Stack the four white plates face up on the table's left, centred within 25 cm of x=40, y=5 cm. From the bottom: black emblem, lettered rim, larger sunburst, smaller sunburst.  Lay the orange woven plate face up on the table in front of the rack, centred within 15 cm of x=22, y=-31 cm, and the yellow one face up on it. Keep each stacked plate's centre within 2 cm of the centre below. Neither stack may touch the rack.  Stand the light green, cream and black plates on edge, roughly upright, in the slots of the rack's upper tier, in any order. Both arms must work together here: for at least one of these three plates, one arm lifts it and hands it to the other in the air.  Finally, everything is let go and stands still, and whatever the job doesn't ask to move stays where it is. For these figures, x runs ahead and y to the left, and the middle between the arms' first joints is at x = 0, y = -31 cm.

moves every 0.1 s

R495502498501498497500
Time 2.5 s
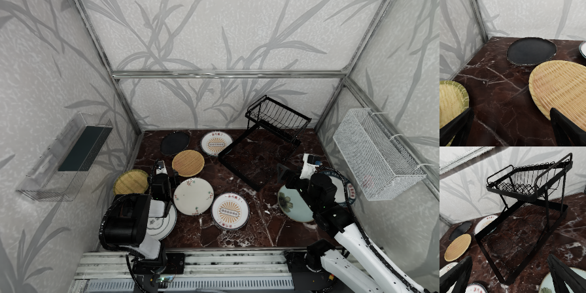C550 R573664359481528594595531510095 L431706378476538589597506524095

R491504497501497495500
R481508493502493489495
R475510491504491484495
R471511490506490480494
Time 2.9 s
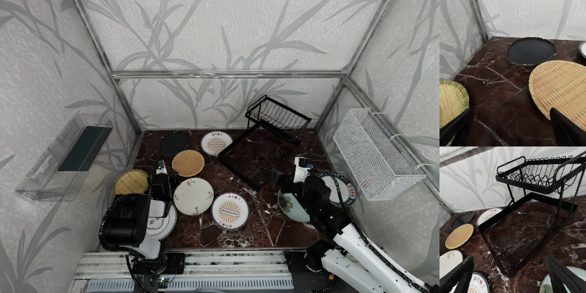C550 R565668356474530592596521520090 L431706378476538589597506524095

R471510491507491479500
R471507492509491478495
R472506493509492479500
R473506493510492479495
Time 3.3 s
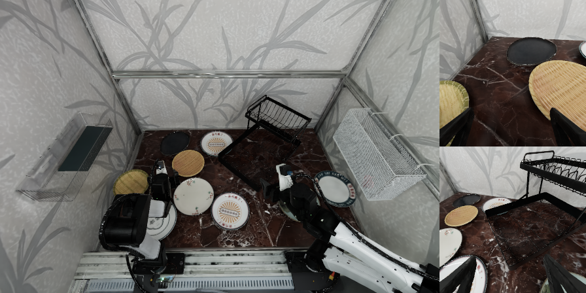C550 R554672352467533588594498535084 L431706378476538589597506524095

R473506493510492479500
R472506493510491479495 L500500502500499497500
R471505493509491479500 L499499505499498494500
R471506493509491480495 L498497511498496487494
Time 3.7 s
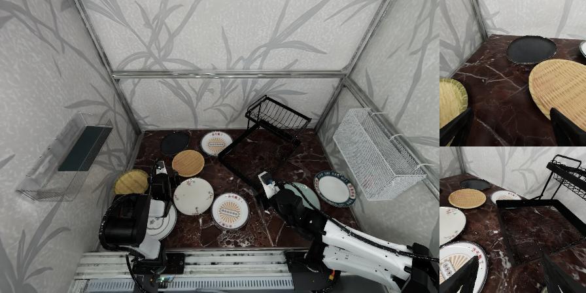C550 R543678348463536585584475548078 L432707378476540589597504525094

R470504493509491480500 L498494517498494481494
R469499493510490482495 L497492520498492477492
R467496494510490482500 L496494518497491475495
R465493494511490483495 L496497516496490474493
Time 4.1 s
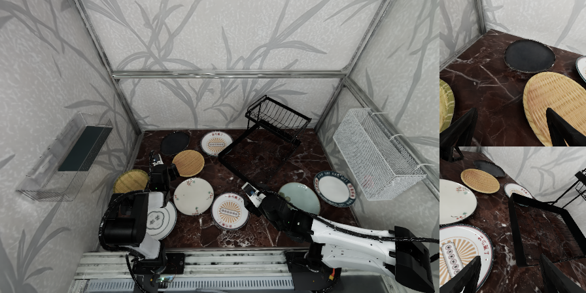C550 R535683344460542582570456557073 L431704384478544587594487530085

R464493495511490483500 L496499515495490473495
R464496494510489483494 L496500515494490473493
R465497494509489483500 L497502515493491473495
R464497493509489483495 L497504515493491472493
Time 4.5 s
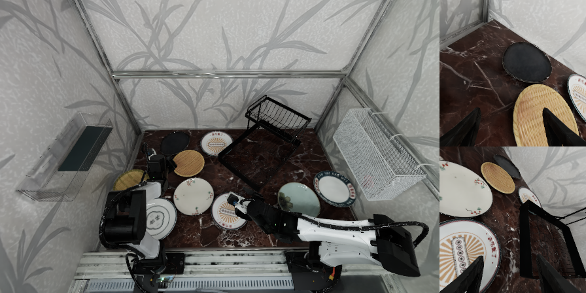C550 R521686340457546578547438563066 L430702391483552584583462540075

R464498493509489482500 L498505514493491472495
R464501492509489481495 L498504514493491472493
R466504492508489480500 L499502514494491473495
R467507491508489479495 L499501515494491473492
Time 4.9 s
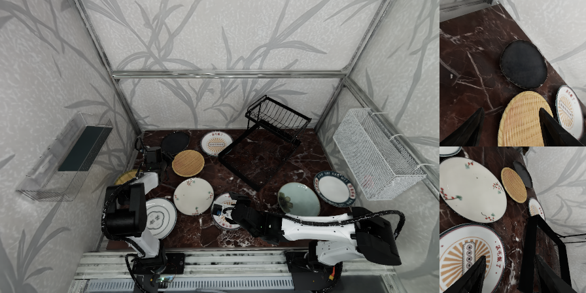C550 R509689336455549574525427564060 L429701397491560580567444549066

R468508491508489478500 L499500515494491472495
R468509490508488478495 L499500515494491472493
R468509490507488477500 L499499515494491472495
R469510490507488477495 L499499515494491472493
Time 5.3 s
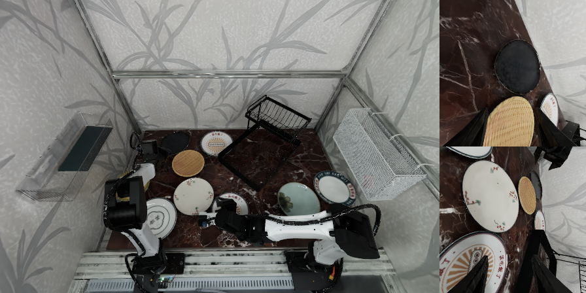C550 R497692332455554571500421561054 L429700403500564577546432557057

R468511490507488476500 L499499515494491472495
R471515491507489476495 L500501515494492473493
R474517492507489477500 L501503514494492474495
R484514496506493482500 L501504510495495481500
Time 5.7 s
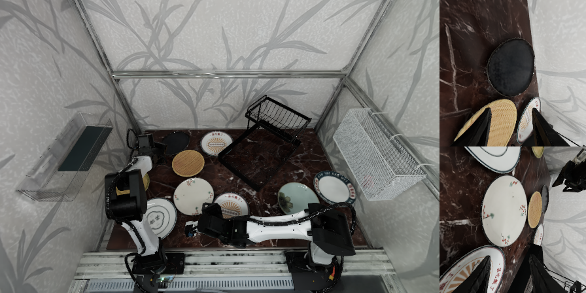C550 R486696328457560568477420555049 L428700409509566575523426563049

R492515502505496488500 L502511507496496487500
R496515506504499492500 L502515507498498492500
R496516508503500495500 L501516508499499495500
R495514508503501497500 L500513510500499497500
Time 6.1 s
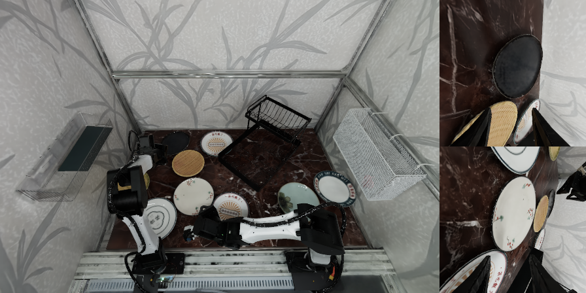C550 R484702328460562567467422553049 L429706409513568572515427567049

R494509508 L500507511
R494506508 L499502511503500499500
R495506509 L499500512503500499500
R495507509 L500500511503500500500
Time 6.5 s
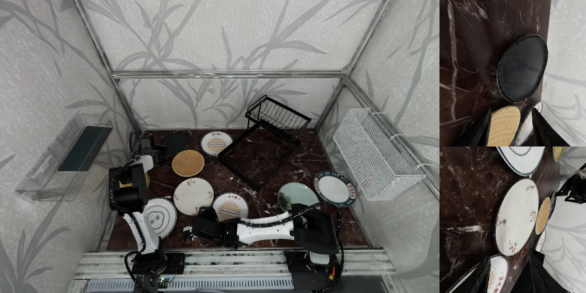C550 R483705328459562567466422552049 L429709410513569571514428568049

R496507509502501500500 L500501511503500500500
R496507509 L500502510
R497504508 L499500509
R498503506 L499497508
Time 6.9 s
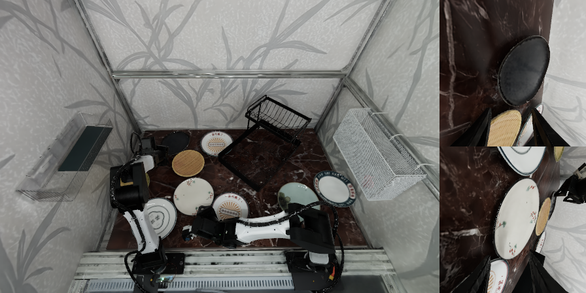C550 R482706330459561568466421551049 L429711412513569571513427567049

R499503504 L499495507503500500500
R499503504 L499494507503500500500
R500503504 L499495506
R500503504 L499495506
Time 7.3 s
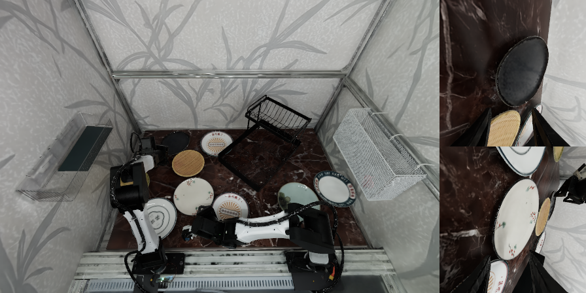C550 R482707330459561568466421551049 L429710412513568572513427567049

R500502503 L499496505
R500501503 L500498503
R499499502
R499498502
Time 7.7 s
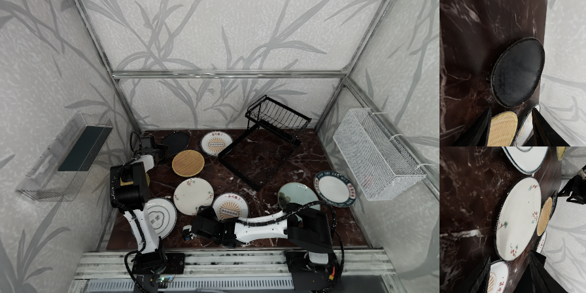C550 R482708330460561568466421551049 L428710413513567573513426566049

R499497502
R499497501
R499497501
hold
hold
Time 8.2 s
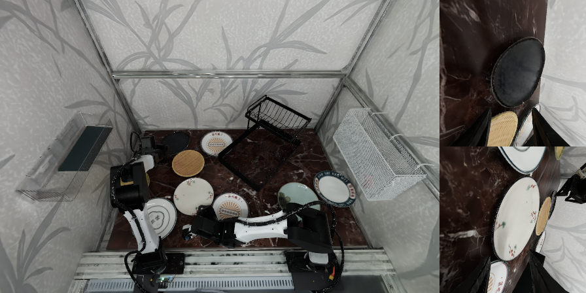C550 R482707331460561568467421551049 L429710413513567573513426566049

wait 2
R499503501 L500503502
R499506502 L501506503
R496512505 L502512507
R495517507 L502516511
R493521509 L503517514
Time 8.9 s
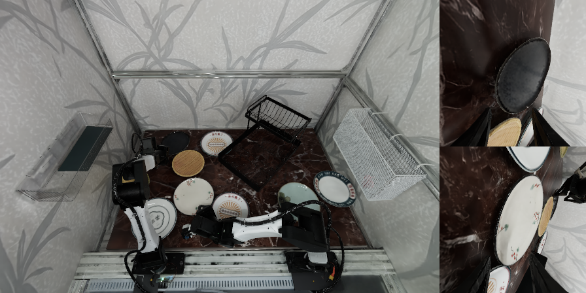C550 R481711332461561569466421551049 L429715415513568572513426567049

R492520510 L504517516
R489514511 L505511517
R487507512 L504505519
R486502512499498502500 L503500520
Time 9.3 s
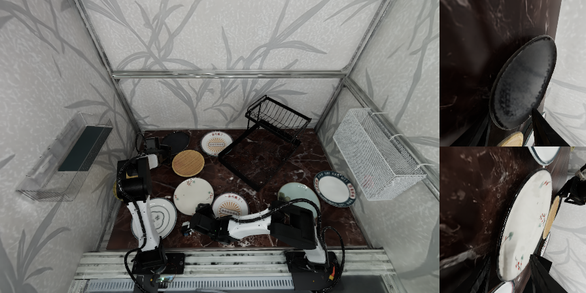C550 R479716337463561570467421551049 L430719420515567573513426566049

R486501512499498502500 L503503519
R490502506498498501500 L501502512
R494504501498498501500 L501502506
R496502498498498501460 L501502500498498501460
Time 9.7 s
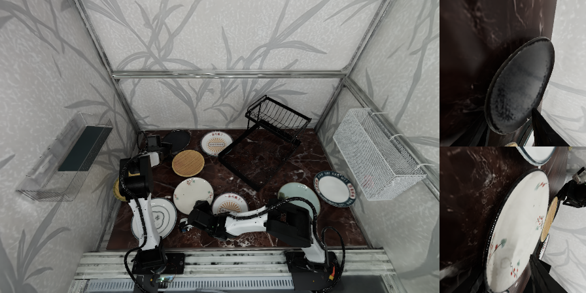C550 R477716340462560570467420551039 L430719424514566574513425565039

R497502497498498501460 L501502499498498501460
R497500498499498501471 L501499501500499501471
R497498499499498501491 L501494503502500501492
R498499499499498501493 L501494503502500501495
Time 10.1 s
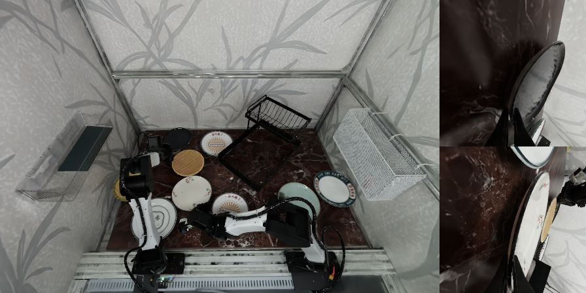C550 R476716340461559570468420550007 L430721424513568573511426567006

R500502497498498499494 L501495501501501501495
R500502497498498499494 L501495501501501501495
R500496497499499500494 L501489502503501501495
R500489498 L502482503504501501495
R500476498501499502494 L502469503507501500495
R500463498503499502494 L501455503509501500495
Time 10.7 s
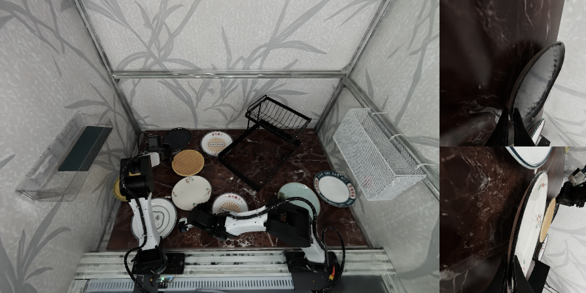C550 R476715340461559570468420550006 L430721424513567573511426567006

R500449498505499504494 L502439503512501499496
R500438498507500505494 L501427503516501499496
R497442501508501507494 L501436504515501499496
R495447505508503509494 L500445507515501499496
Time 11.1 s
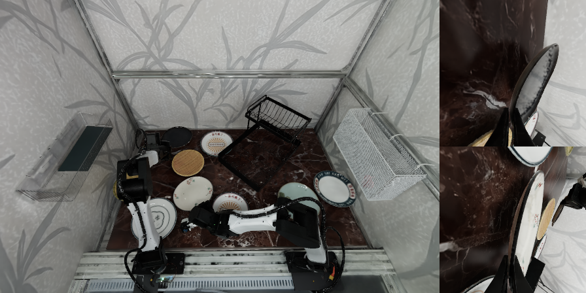C550 R479711339462563568461423550006 L431712422513566574511425565005

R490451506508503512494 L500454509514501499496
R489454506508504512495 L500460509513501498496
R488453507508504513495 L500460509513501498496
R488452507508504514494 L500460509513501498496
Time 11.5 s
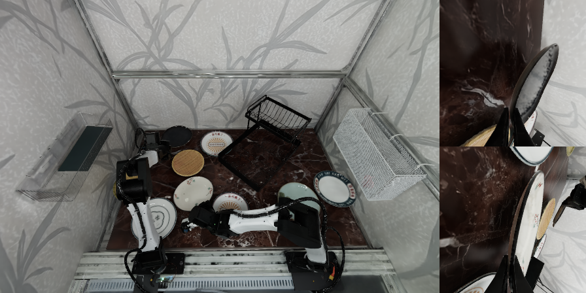C550 R479710338463564568460423550006 L431711422513566574511425565005

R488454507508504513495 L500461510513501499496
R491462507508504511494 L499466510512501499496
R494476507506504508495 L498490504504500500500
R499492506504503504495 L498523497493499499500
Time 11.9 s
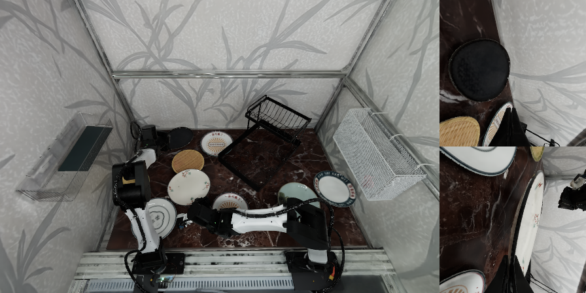C550 R476698339457555572470416546006 L432692427515548586513412546000

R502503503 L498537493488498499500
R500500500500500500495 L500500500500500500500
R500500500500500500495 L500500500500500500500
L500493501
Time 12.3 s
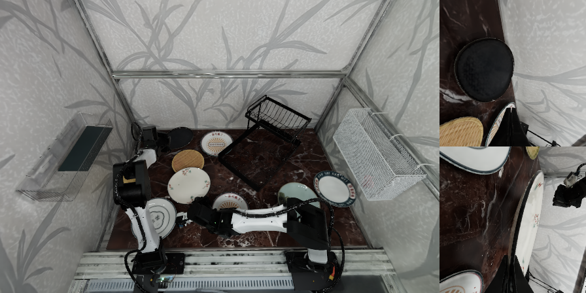C550 R476697340457552574472415545006 L432694427516550585512413549000

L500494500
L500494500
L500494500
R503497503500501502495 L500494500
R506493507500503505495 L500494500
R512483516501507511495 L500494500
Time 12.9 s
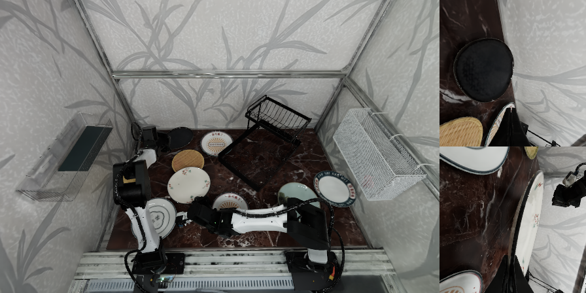C550 R476696340457551574474414544006 L432694427516550585512413548000

R519474523501510516495 L500495500
R519477523501510515495 L500495500
R521475527501511517495 L500495500
R521476526501511518495 L500495500
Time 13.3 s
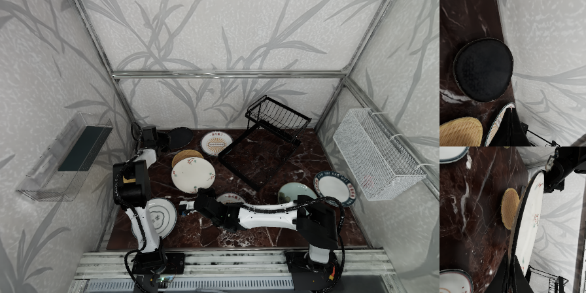C550 R481687348457543579492411544006 L432694427516550585512413548000

R517483519500508515495 L500495500
R518480521501509517495 L500495500
R519476524501510519495 L500496500
R517480520501508517495 L500498500
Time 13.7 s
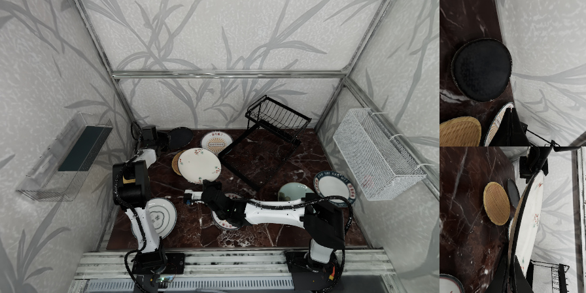C550 R485681353459537583506410543006 L432693427516549586512413548000

R518476523501509517495
R519473524501509519495
R516477521501507517495
R518474523501508518495
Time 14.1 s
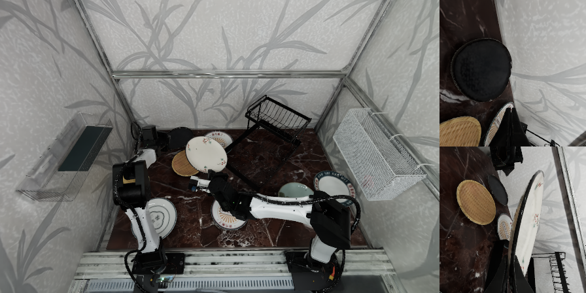C550 R492672362463528589527412539006 L432693427516549586512413547000

R518473524501508518495
R515475521501507517495
R515471523501507518495
R515465524502507519495
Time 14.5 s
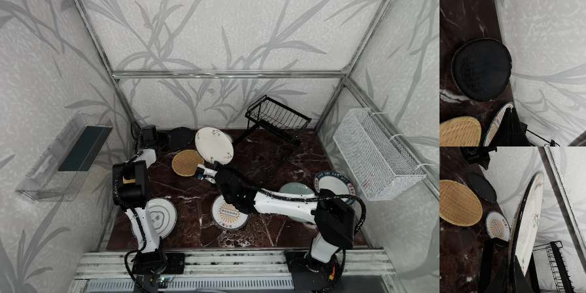C550 R498667369470524592541416535006 L432693427516549586512413547000

R512462524503506519495
R513455525504506521495
R513452526504507522495
R512454524504506521495
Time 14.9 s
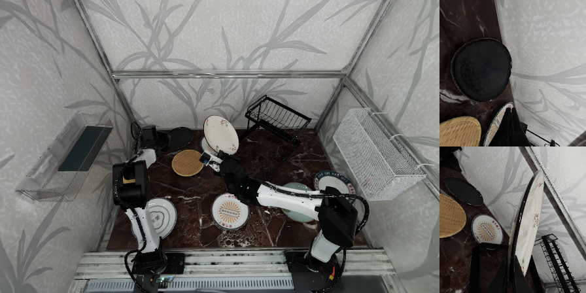C550 R504658377476518595557423529006 L432693427516549586512413547000

R513454525504506521495
R514457526503506520495
R513461525503505518495
R514463525502505518495
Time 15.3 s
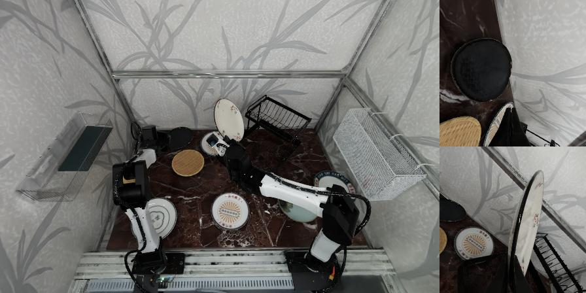C550 R509646384483510598571433519006 L432693427516549586512413547000

R513469526501505516495
R510476525500504514495
R510480528499504514495
R509487531498504514495
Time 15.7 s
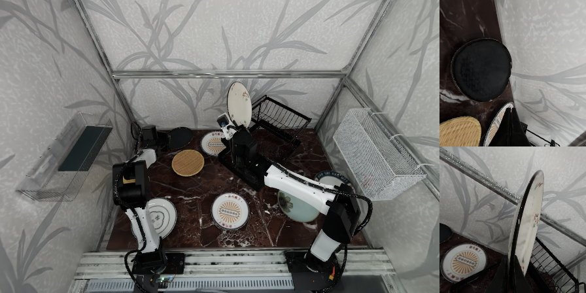C550 R517631391492503600584447508006 L432693427516549586512413547000

R504498529497503511495
R505504532496503511495
R505505534495503512495
R501508530495501509495
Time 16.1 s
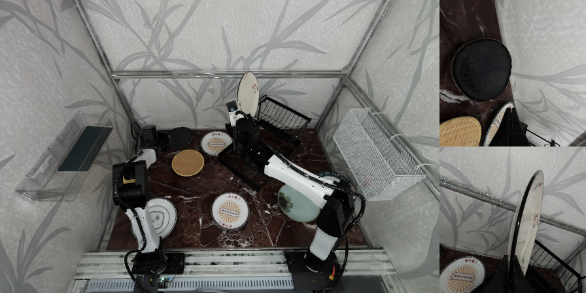C550 R524623400503501600593463497006 L432693427516549586512413547000

R506506532496503511495
R508507534496504513495
R503511530496502510495
R507514533495503511495 L498503497497502501514
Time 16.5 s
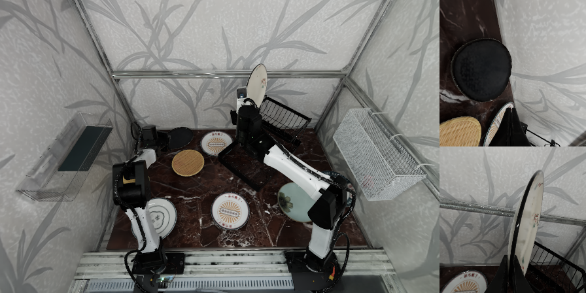C550 R530619406512500599597477488006 L432693427516549586512413547000

R509516535494504513495 L496505495494505501513
R512514541495506516495 L492509491489508502530
R517516544494507517495 L488514487485510503520
R520523544494506515495 L489524486482511503526
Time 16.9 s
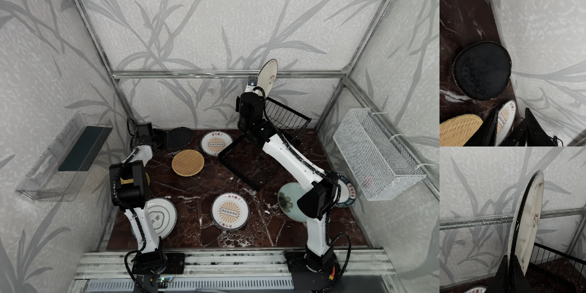C550 R538614417524501597597499476006 L429689427519553583519415550036

R519530542493504511495 L494535485481511502516
R511535535492501506495 L499542486481509500508
R503543530491498502495 L503550489484506499500
R497546524491496499495 L504548493487503498500
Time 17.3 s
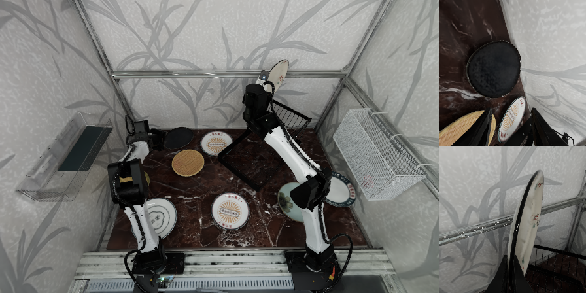C550 R547616424533505594594510467006 L428694425524561576525421556048

R495546522491495497495 L503541497491502498500
R493546521492494496495 L503536499493501498500
R495541520493494496495 L504531500494501498500
R495534518495494497495 L503528501495501499500
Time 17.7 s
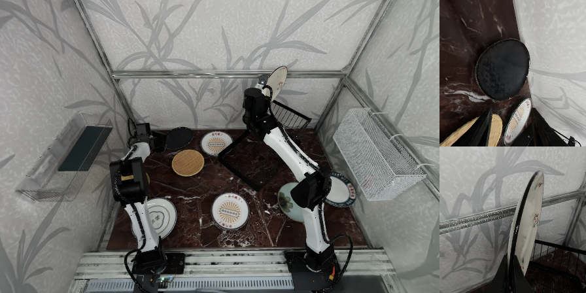C550 R548625427534509594594506465006 L428700425524564573525423559048

R495526516496494498495 L502526501496501499500
R494522515497494499495 L502524502496500499500
R494522514497494499495 L502523502497500499500
R494525515497494499495 L502523503497500499500
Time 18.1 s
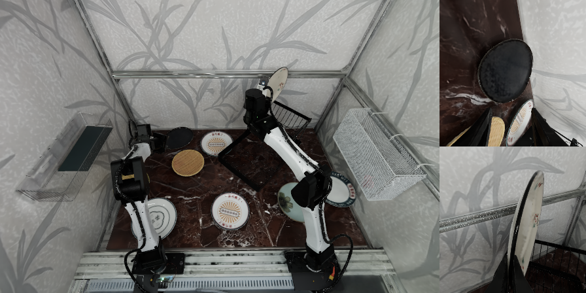C550 R549626428535509593593506465006 L428702426524564573525424559048

R493526514496494498495 L502521502497500499500
R492523513496494498495 L502521501496500499500
R492520512497493498495 L502519500496500499500
R491519511497493498495 L502517500497500499500
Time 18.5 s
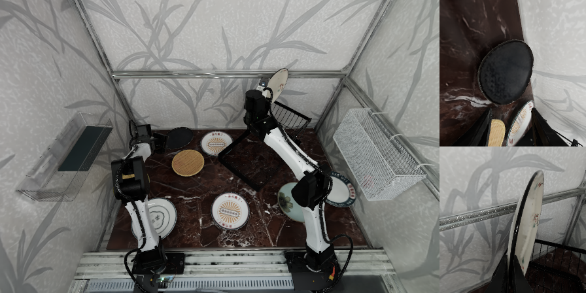C550 R550627429535509593593506464006 L428703426524564573525423559048

R491520511496493498495 L502518499496500499500
R492517510496493498495 L502518499496500499500
R492514509497494498495 L503517499496500499500
R493514507497496498495 L502511499
